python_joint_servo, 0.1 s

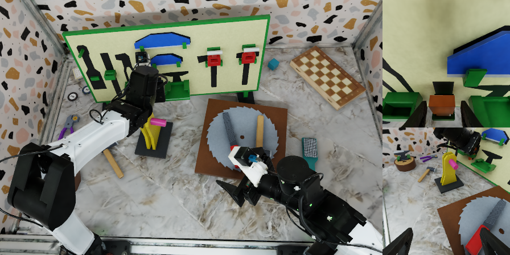R joints 42 46 30 -10 -14 -6, 196 -72 202, 48 76 -43, 84 -54 -1, 87. L joints -24 104 70 -3 -24 -16, 487 165 156, 83 7 -55, 8 -100 -1, 41. Camera -13 -21 860, 44 7 -90, 3 -100 -6
right.servo_j([0.737, 0.809, 0.532, -0.183, -0.238, -0.102])
right.gripper.move(0.087)
left.servo_j([-0.416, 1.822, 1.225, -0.060, -0.416, -0.284])
left.gripper.move(0.041)

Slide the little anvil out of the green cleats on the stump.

left.servo_j([-0.437, 1.742, 1.192, -0.120, -0.433, -0.307])
left.gripper.move(0.042)
